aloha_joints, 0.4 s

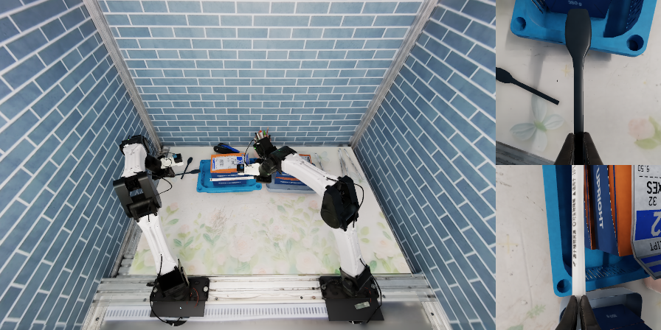R joints 36 126 114 -52 -6 -56, 424 19 135, 30 33 -89, 95 -1 31, 5. L joints 23 133 124 -78 27 99, 454 413 118, 20 -41 -89, -96 -25 -11, 7. Camera -131 69 876, 64 -1 -76, -1 -100 1
[0.405, 2.328, 2.168, -1.367, 0.471, 1.726, 0.07, 0.632, 2.192, 1.990, -0.904, -0.103, -0.979, 0.05]

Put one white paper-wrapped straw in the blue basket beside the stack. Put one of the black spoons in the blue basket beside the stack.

[0.337, 2.293, 2.147, -1.512, 0.506, 1.906, 0.00, 0.646, 2.320, 2.158, -0.950, -0.145, -1.077, 0.00]
